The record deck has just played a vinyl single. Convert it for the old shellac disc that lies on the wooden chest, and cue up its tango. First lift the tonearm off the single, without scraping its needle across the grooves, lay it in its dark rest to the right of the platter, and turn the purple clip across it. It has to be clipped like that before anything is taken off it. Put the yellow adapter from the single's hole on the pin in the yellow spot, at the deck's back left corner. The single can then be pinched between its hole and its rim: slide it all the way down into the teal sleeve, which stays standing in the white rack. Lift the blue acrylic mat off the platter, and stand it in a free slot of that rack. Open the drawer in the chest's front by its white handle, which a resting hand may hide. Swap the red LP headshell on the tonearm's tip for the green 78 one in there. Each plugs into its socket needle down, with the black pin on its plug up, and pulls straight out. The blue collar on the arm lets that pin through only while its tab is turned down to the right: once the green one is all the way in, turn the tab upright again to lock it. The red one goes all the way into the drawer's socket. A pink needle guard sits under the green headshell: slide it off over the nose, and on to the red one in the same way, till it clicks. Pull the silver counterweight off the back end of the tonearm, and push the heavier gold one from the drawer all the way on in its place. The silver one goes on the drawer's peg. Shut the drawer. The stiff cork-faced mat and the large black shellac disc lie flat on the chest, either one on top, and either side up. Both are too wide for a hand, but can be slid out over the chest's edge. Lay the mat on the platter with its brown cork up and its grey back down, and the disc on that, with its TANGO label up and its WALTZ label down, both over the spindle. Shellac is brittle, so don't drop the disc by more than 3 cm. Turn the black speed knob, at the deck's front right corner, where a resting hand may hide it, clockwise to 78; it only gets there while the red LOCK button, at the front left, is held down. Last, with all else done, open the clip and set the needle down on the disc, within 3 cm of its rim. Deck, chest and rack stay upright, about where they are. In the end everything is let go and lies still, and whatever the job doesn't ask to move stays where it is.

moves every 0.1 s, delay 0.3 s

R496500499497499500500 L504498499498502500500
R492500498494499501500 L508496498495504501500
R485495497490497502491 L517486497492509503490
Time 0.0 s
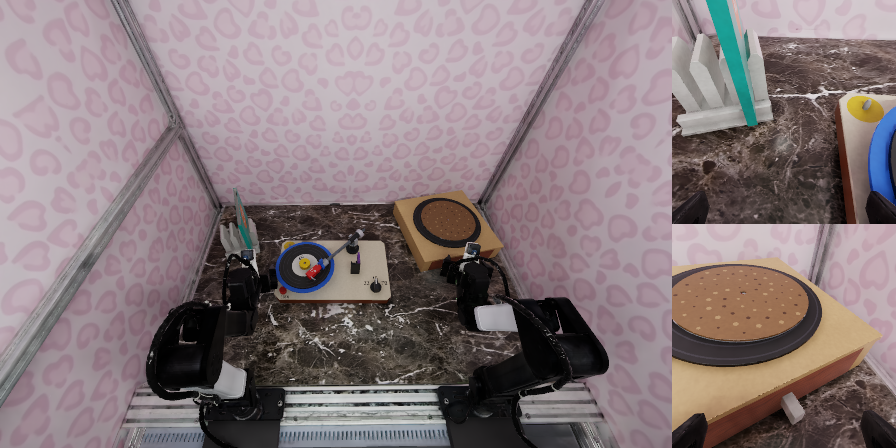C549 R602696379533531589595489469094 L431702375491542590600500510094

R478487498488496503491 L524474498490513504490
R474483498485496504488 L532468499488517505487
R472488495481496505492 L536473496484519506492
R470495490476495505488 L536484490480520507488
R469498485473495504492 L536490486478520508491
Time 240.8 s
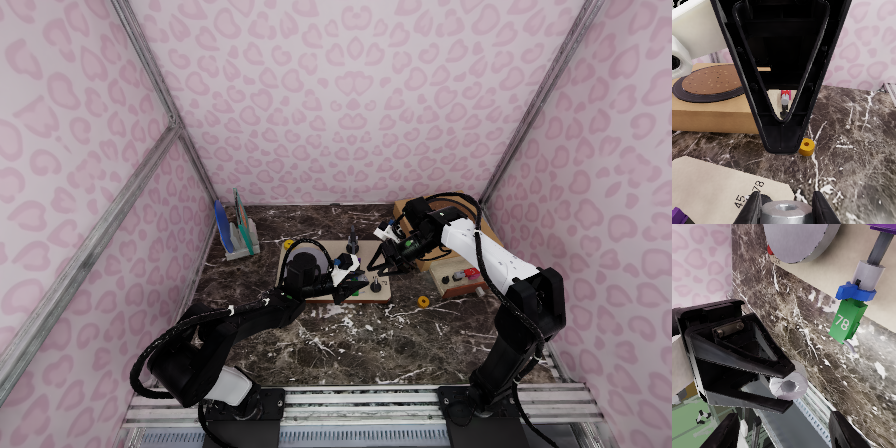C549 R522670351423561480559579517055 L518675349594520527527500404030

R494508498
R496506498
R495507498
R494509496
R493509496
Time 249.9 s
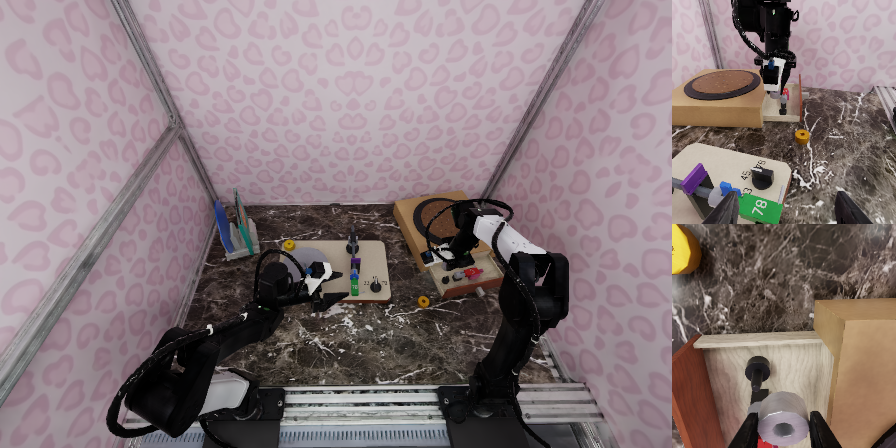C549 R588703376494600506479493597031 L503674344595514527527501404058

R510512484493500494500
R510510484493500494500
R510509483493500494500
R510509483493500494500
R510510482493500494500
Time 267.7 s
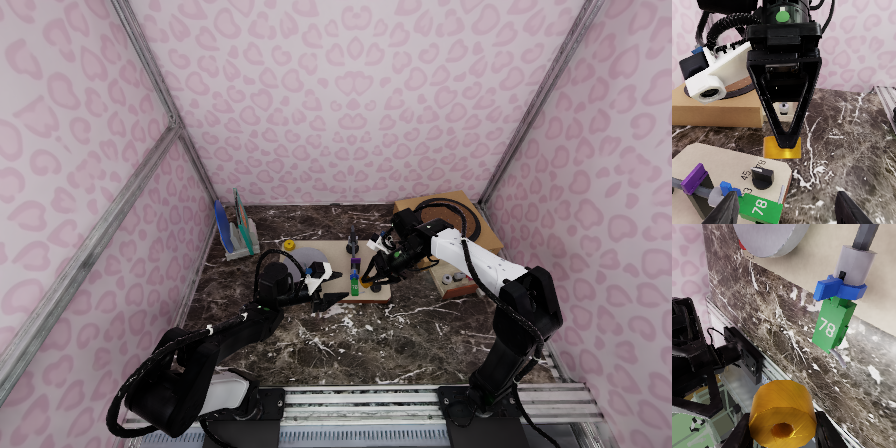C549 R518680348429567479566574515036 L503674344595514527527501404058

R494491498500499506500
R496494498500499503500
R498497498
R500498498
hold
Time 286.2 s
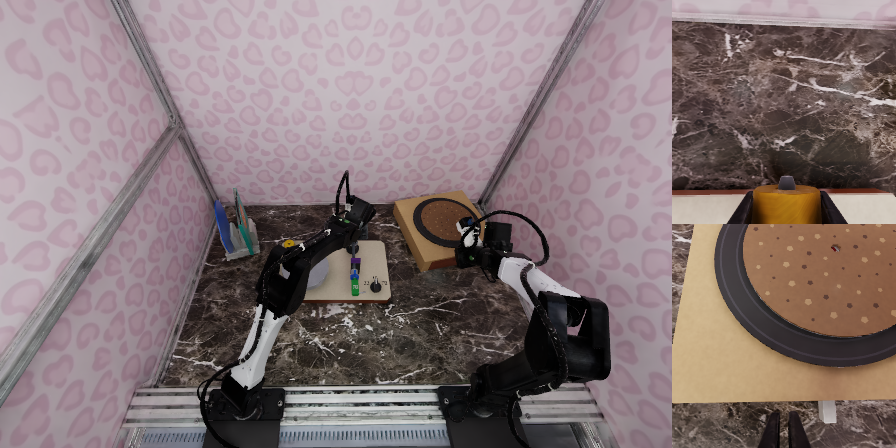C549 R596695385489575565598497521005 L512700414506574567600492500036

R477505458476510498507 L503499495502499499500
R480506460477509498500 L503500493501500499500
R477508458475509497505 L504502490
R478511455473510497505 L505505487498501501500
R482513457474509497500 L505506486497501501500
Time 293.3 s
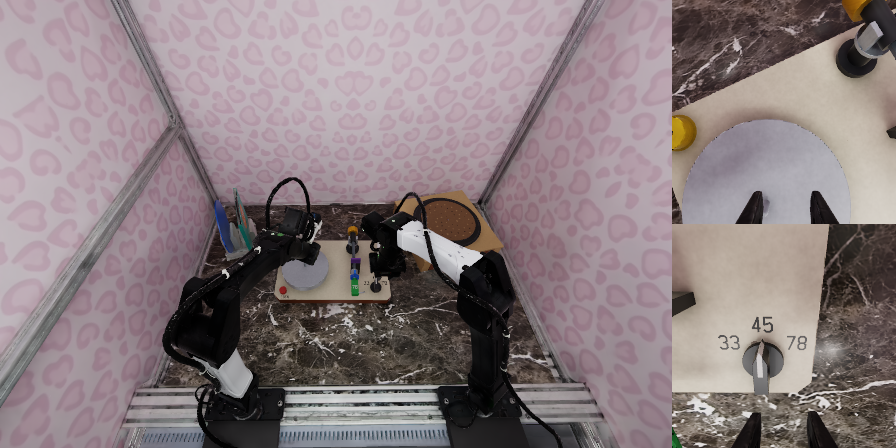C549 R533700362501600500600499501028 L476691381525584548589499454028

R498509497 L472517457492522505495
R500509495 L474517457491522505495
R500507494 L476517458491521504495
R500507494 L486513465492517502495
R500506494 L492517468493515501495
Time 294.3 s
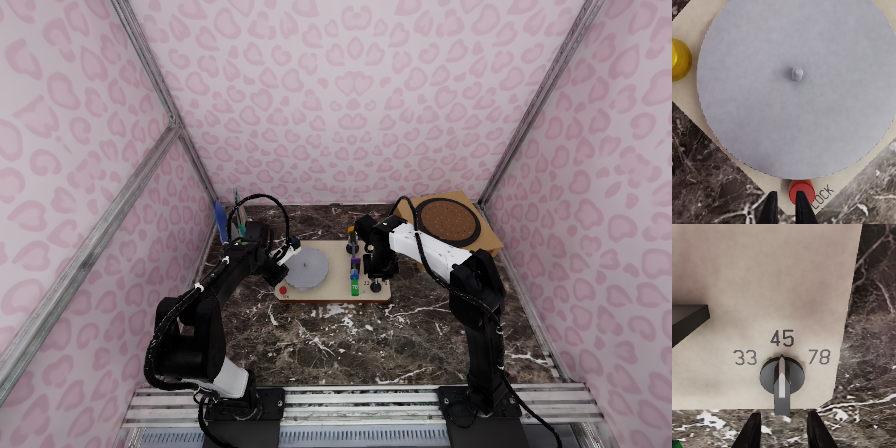C549 R530703363501600500600499500028 L455699365527591530569504428010

L503515483496505497500
L504515486496504497500
L504515487496503497500
L505515487496503497500
L505514486495503497500
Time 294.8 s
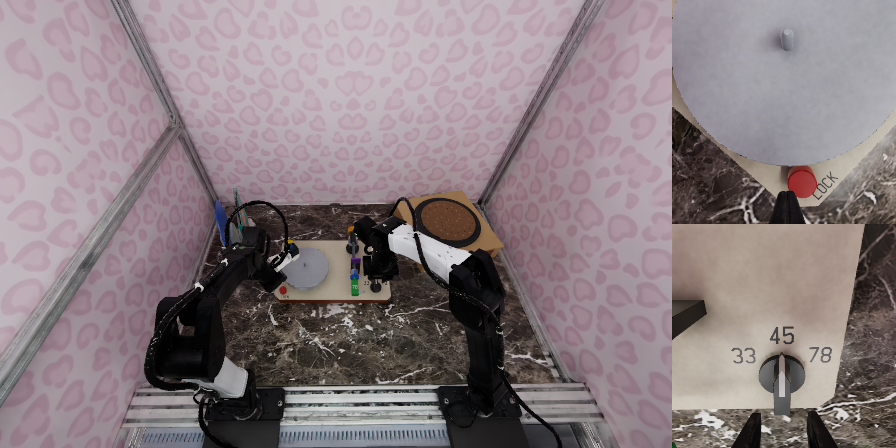C549 R530704363501600500600499500028 L452702363526592528566504425000

L505513486495503497500
L505512486495503497500
L505512485494503497500
L505512484494503497500
L505512484494503497500
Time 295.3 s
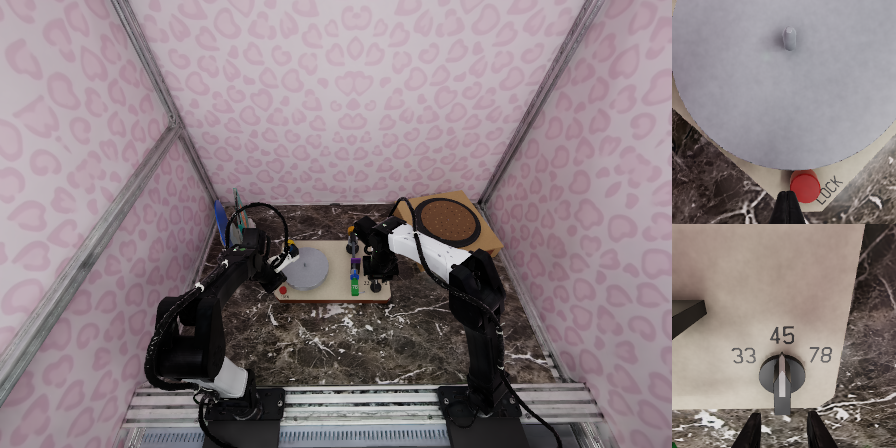C549 R530704363501600500600499500028 L452703363526592530566505425000

L504510486495503497500
L503506491496502498500
L501503494497501499500
L500502496
L499501497
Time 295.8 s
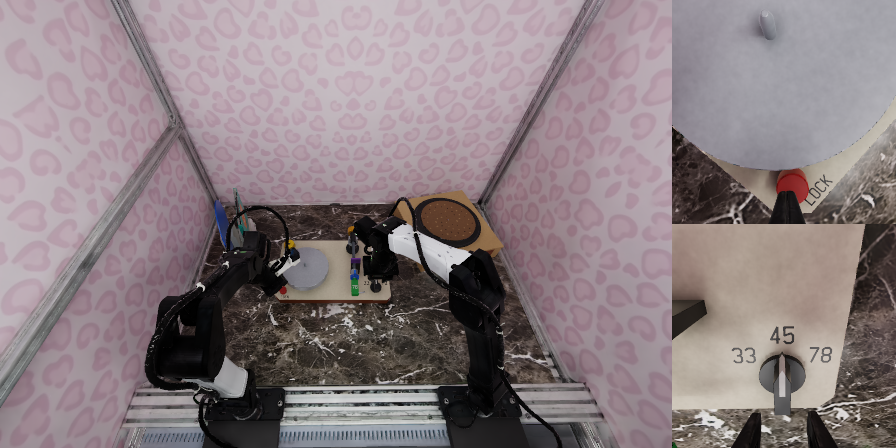C549 R530704362501600500600499500028 L453706361529592526564502423000

hold
hold
hold
hold
hold
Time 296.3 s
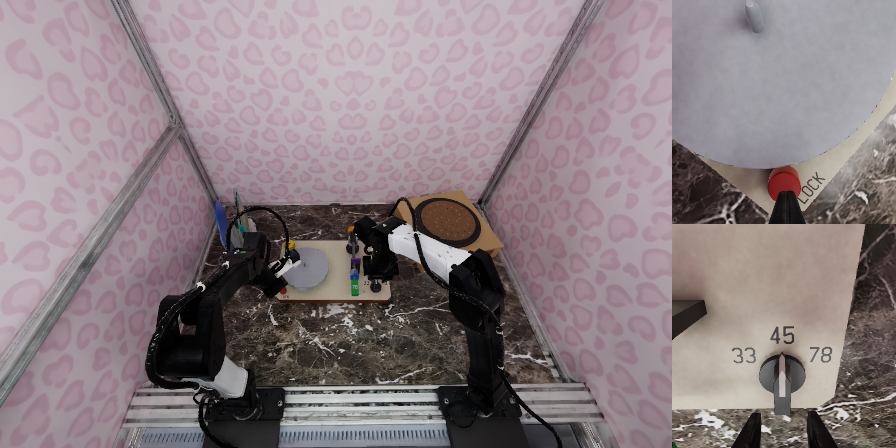C549 R530704362501600500600499500028 L454706359530592524564500423000

R500505500 L499503501
R499511500501500501500 L499507502
R499516500 L498510502501499501500
R498515502 L499511503
R496510504 L499508504
R495507505 L499507506503499501500
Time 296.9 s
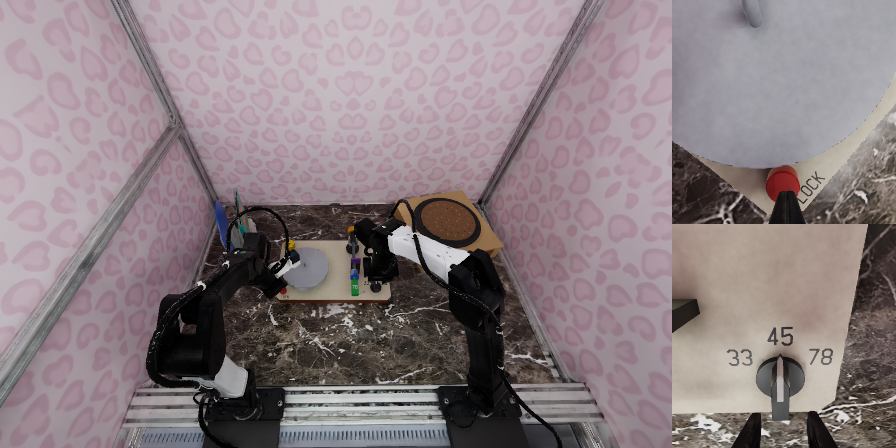C549 R530707362502600499600498500028 L453707359530593523564499423000

R496508504 L499507506503499501500
R498509503 L499508506
R499508502 L499508505
R499505502 L499510505
R498502502 L499509504
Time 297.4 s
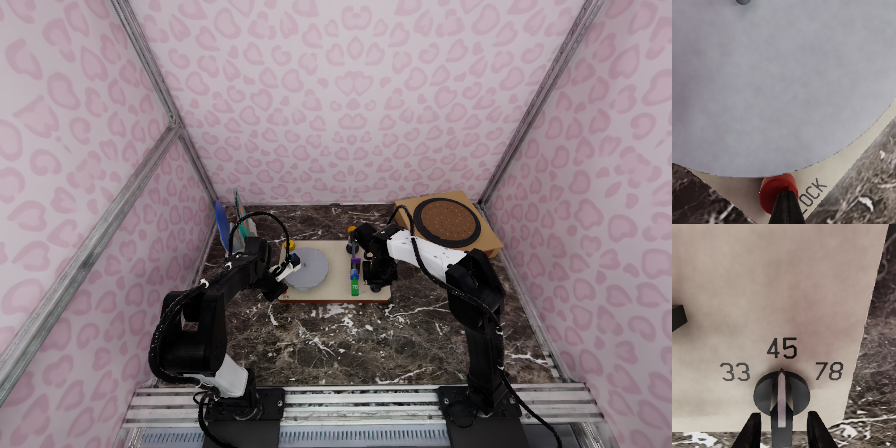C549 R530710362501600500600499500028 L453711358530593523564498423000

R499501502 L499507504
R499501502 L499505504
R499501502500501500495 L499504503
R499501501500501500495 L499504502
R499500501500500500492 L499505502
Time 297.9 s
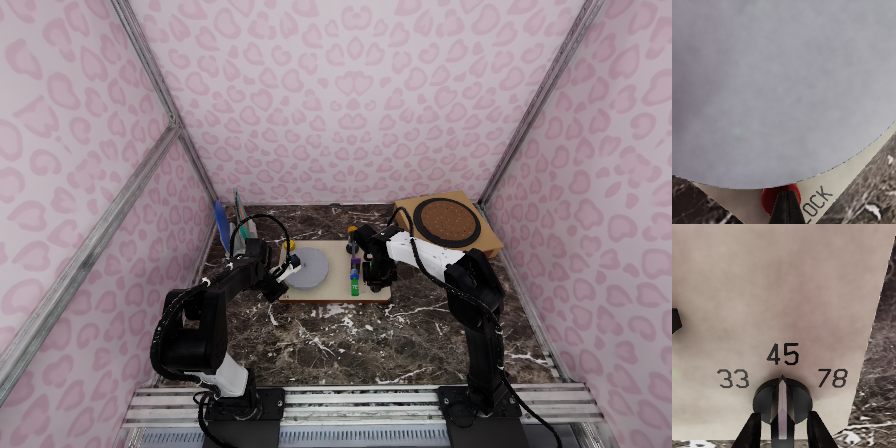C549 R530712362500600501600500500028 L453713359530593524564499423000

R499499502500500500492 L499504502
R499498502500500501492 L498504501
R499498502500500501493 L498504500
R499497502501500501494 L498504500
R499497502501500500495 L498504500
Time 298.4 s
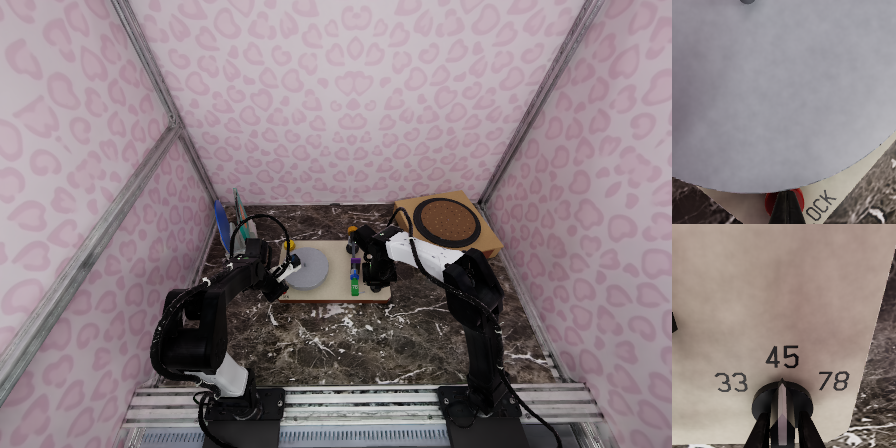C549 R530713362501600500600499499016 L453713359530592525564500423000

R499497502501500500495 L498504500
R499497502501500500495 L498504500
R499497503501500501506 L498504500
R498497503 L498504500
R499497502 L498504500
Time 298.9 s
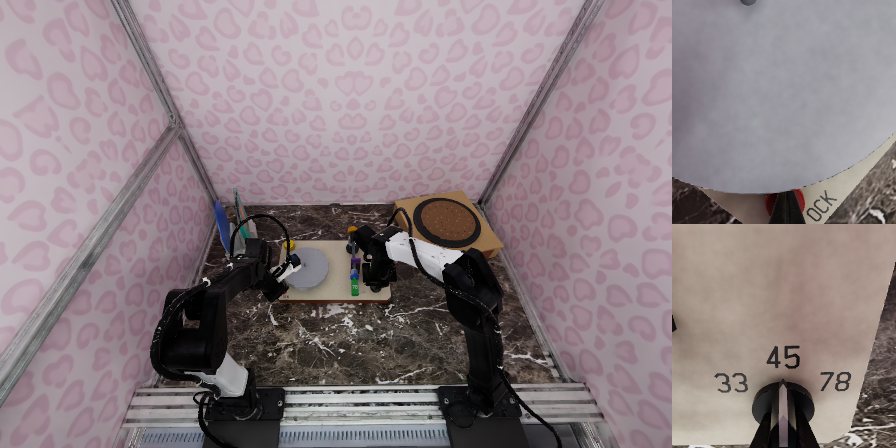C549 R529713362501600500600499499012 L454713360530592525564500423000

R499497502 L498504500
R499498502 L498504500
R499498502 L498504500
R499498502 L498504500
R499498502 L498504500
R500498502 L498504500
R499498502 L498504500
R499498502 L498504500
R499498502 L498504500
R500498502 L498504500
R499498501 L498504500
R499498501 L498504500
R499498501 L498504500
R500498502 L498504500
R499498501 L498504500
R499498501500516501500 L498504500
R499498501500533501500 L498504500
R499498501500547501500 L498504500
R499498501500554501500 L498504500
R499498501500558501500 L498504500
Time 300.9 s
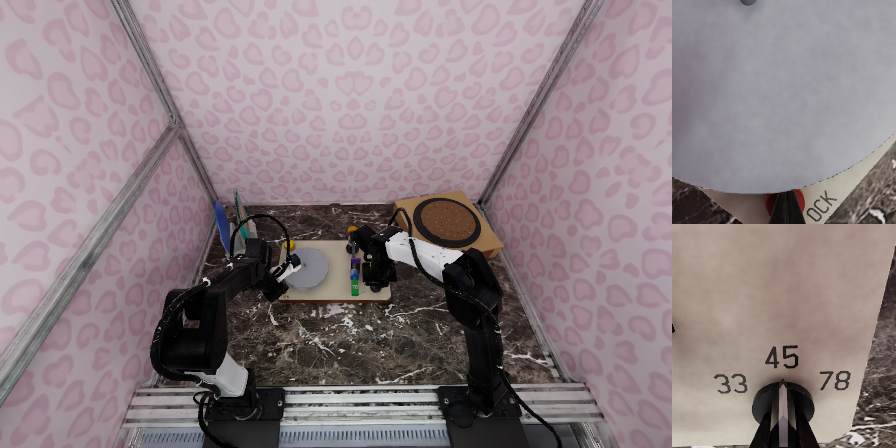C549 R529713362501600499600499493012 L453713360530592525564500423000

R500498501500559501500 L498504500
R500498500500560501500 L498504500
R500498500500561501500 L498504500
R501498500500545500500 L498504500
R501498500500528500500 L498504500
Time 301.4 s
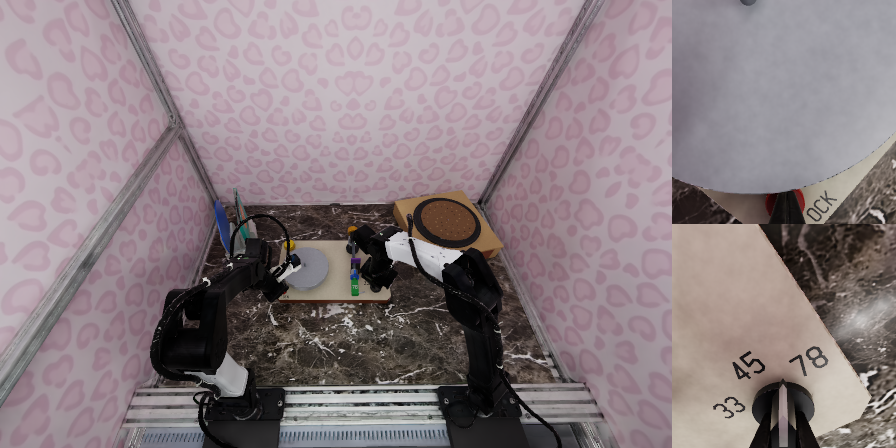C549 R529713362500600499577500436012 L453713360530592525564500423000

R502498499500511500500 L498504500
R502498500500503500500 L498504500
R502498499 L498504500
R501498499500503500500 L498504500
R501498499 L498504500
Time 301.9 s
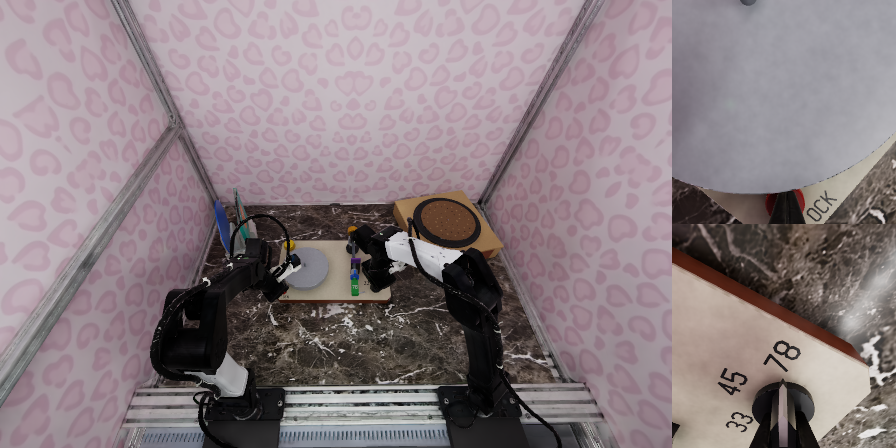C549 R529713362500600500549500413012 L454713360530592525564500423000

R501498499500503500500 L498504500
R501498499500503500500 L498504500
R501498499500503500500 L498504500
R501498499 L498504500
R501498499 L498504500
R501498499 L498504500
L498504500
R500498499500503500518 L498500499
R500498499500503500518 L498496499
R502500499500499499511 L498491499
R505507495498496498500 L498486498
R505503494497495497500 L498476498
R506495493497495497500 L498467497
R505482493497496497500 L487457494499494501500
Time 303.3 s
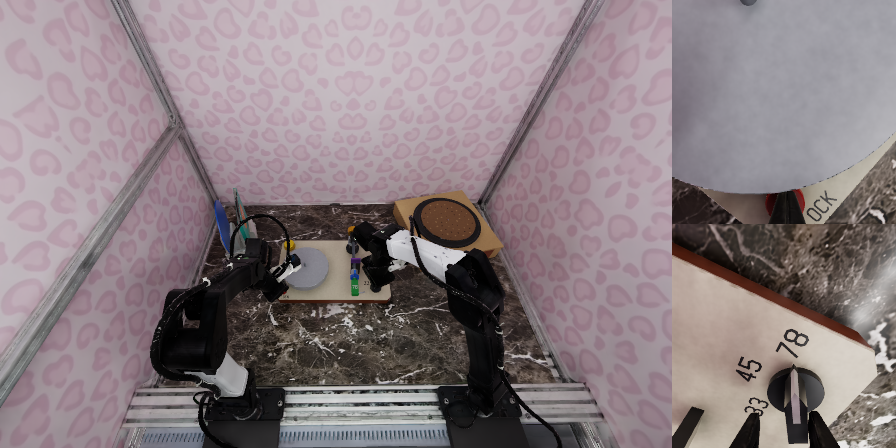C549 R528710364497600503543504410029 L454713360530592525564500423000

R505468494497496498500 L477450491500488501500
R513465505500493500500 L469451491501484501500
R522469513502489501500 L468458489502482501500
R527479516501487501500 L471468489501483500500
R530487521502484501495 L473472488500483500500
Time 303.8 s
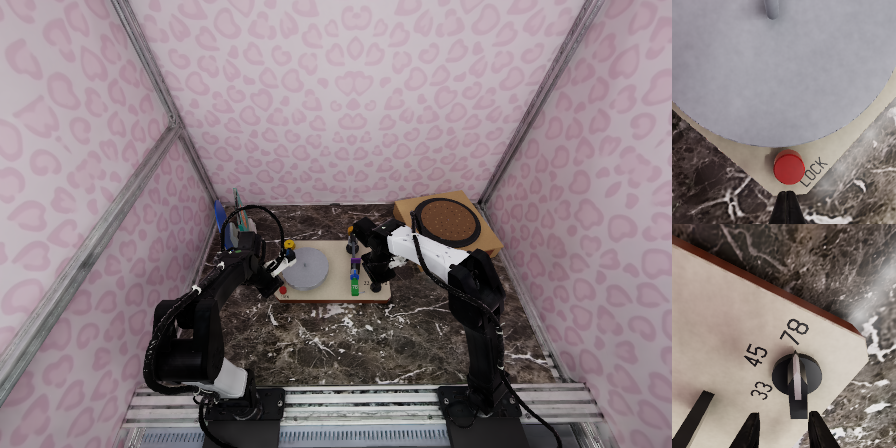C549 R527704365497600503544504410029 L450702358529592525568499427000

R529492524503481502495 L473471490501483500500
R528493526505479502495 L472469491502483501500
R518494519505483502500 L480472496503488501500
R517493520506482502495 L480472495503488502500
R518493524508482502500 L478472494503487501500
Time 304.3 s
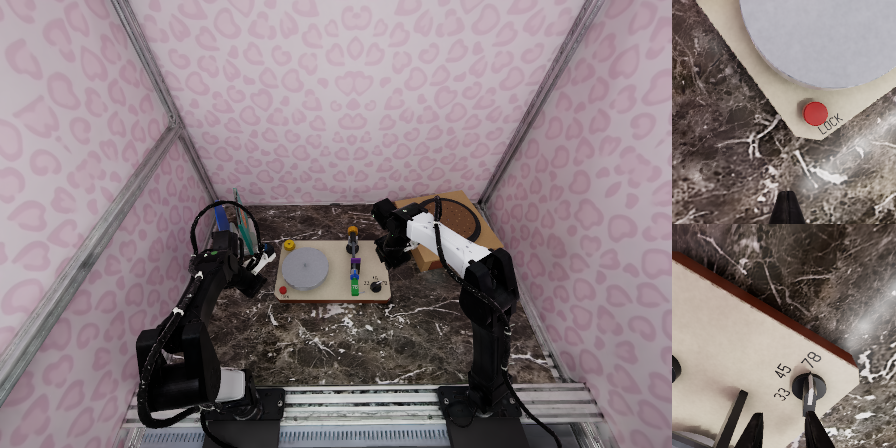C549 R538696374492599507552510415025 L439694354524592530582498443000

R523492530510480503500 L472469492503484501500
R518493525508484502500 L479472495503488502500
R519493526509484502500 L481472495503489502500
R520493527510482501500 L481473494503488502500
R524494531511481501500 L476471493503486502500
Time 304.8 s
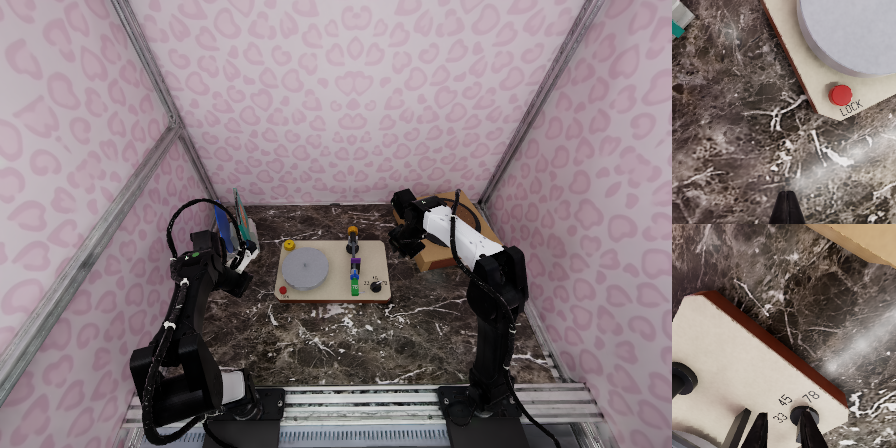C549 R549694383488599512563517424020 L430688352519592534590497457000

R518496525509484500500 L481473495504489502500
R520497527510484499495 L487476496504492502500
R522501528510483498495 L490480496503493502500
R525501531512481498495 L490479497503493502500
R518503526509485499500 L491479499504494502500
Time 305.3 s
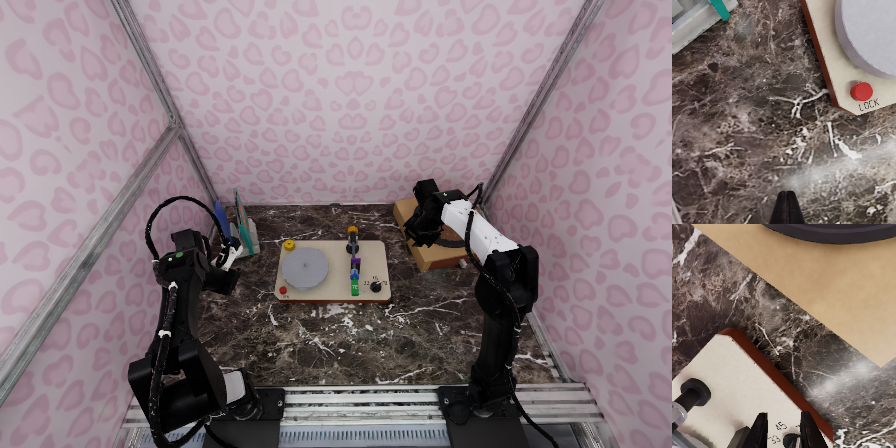C549 R560690392485597521571525435018 L423683350514592537595498469000

R521506527509485497500 L494481499504496503500
R522507529510484497500 L496483499503497503500
R526509533511482496500 L497484500503498503500
R531511535511482495500 L497484500503498503500
R534511536512482493500 L497484501504498503500
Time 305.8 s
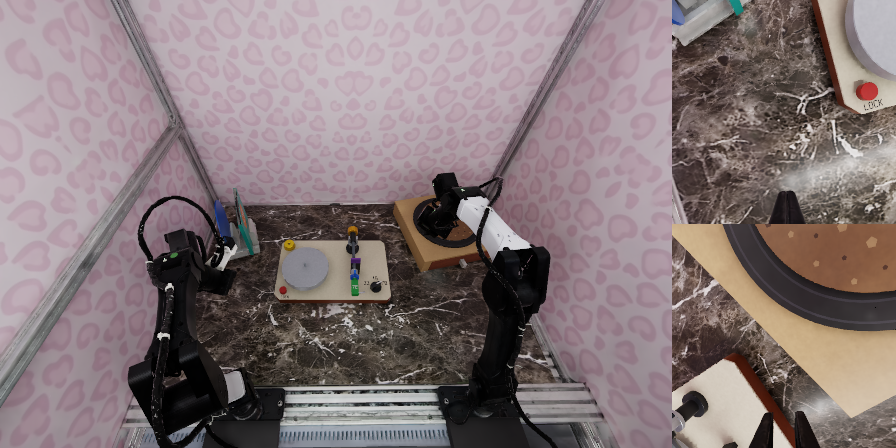C549 R570687400483594530579531448013 L421682349513592537596497474000

R532511535513482493500 L497486500504498502500
R531511534513481492495 L498492500
R532510534513481491495 L499497500
R533510534513482491500
R534510533513483490500
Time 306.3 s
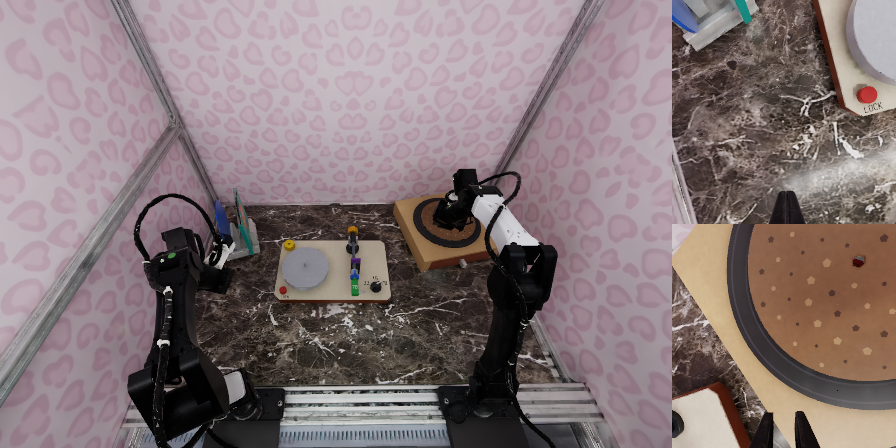C549 R584687409484590540588532464011 L420678349511591540597500475000

R535511533513483489500
R533511532513483489500
R534511531513483488495
R535512531513483487495
R534511530512484487500
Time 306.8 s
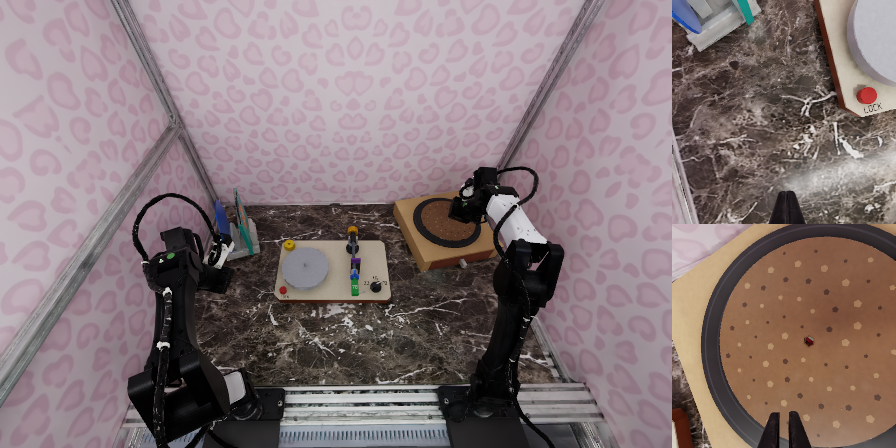C549 R600688418487586550595526480005 L420678349510591541597500476000

R536512530512485486500
R536512529512485486500
R534513527511486486506
R522511522509488490500
R518512520508489491500
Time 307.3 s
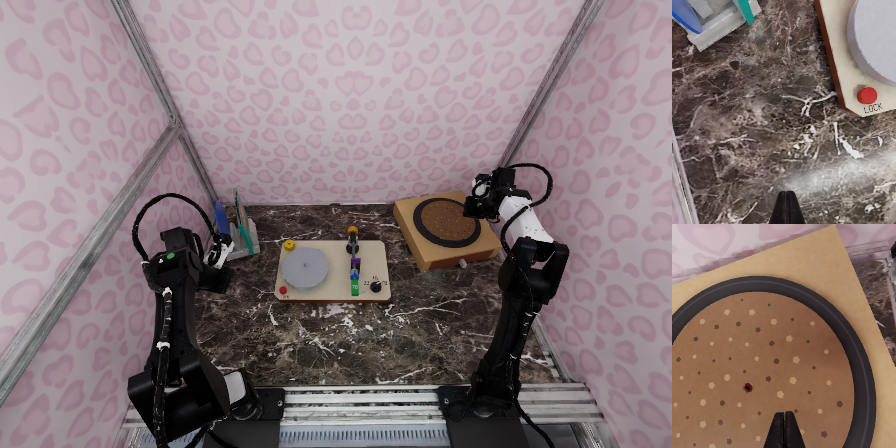C549 R615689425492581558599513495000 L420678349510591541597500476000

R515513519508490491500
R516514520507490492500
R514516519506491493500
R513516516505492494500
R509516513505494495500
